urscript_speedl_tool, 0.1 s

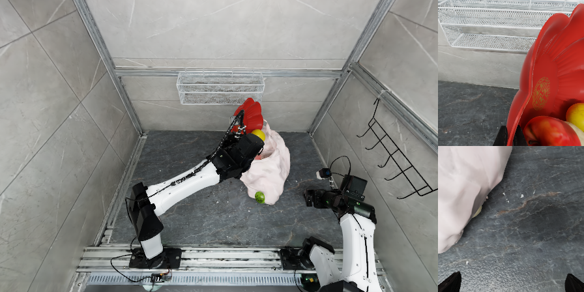R 416 705 330, -2 80 60, 100 0 3, 92. L 54 502 488, -10 25 96, 99 -2 11, 4. Camera 872, 0 76 65, 100 -1 0

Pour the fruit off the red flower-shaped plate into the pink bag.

speedl(in_tool([0.000, 0.000, 0.000, 0.00, 0.00, 0.00]), a=5) # right
rq_move(0) # right
speedl(in_tool([0.014, 0.021, -0.016, 0.03, 0.11, 0.14]), a=5) # left
rq_move(255) # left
